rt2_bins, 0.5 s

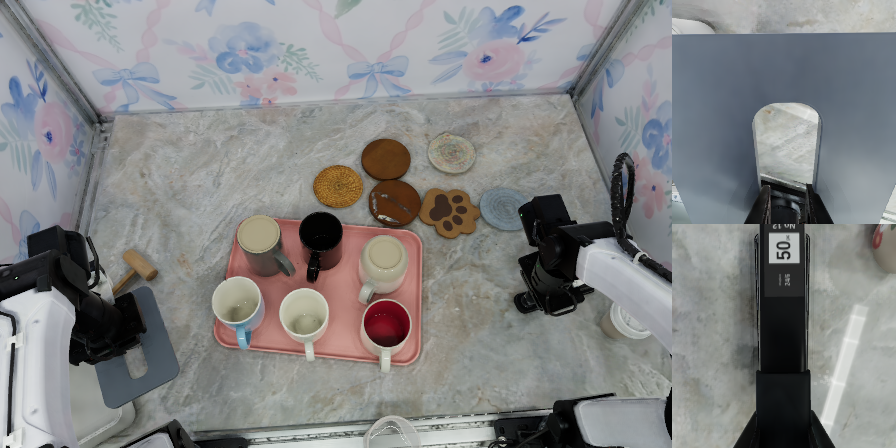R 238 -334 51, 5 -27 -96, -98 -22 1, 27. L 175 373 129, -5 -2 -100, 42 -91 0, 19. Camera -1 58 834, 46 -3 -89, -7 -100 0

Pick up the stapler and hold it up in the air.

0 128 128 128 128 128 128 255 133 118 80 127 127 128 175
